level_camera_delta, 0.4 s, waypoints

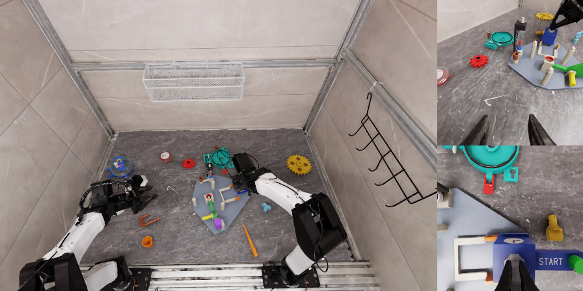R 95 809 458, -8 88 47, 96 -5 26, 9. L -276 761 383, 72 43 55, 61 -1 -79, 41. Camera 896, -1 77 64, 100 1 0

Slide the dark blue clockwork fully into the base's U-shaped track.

R474515485494496503491 L500500500500500500499
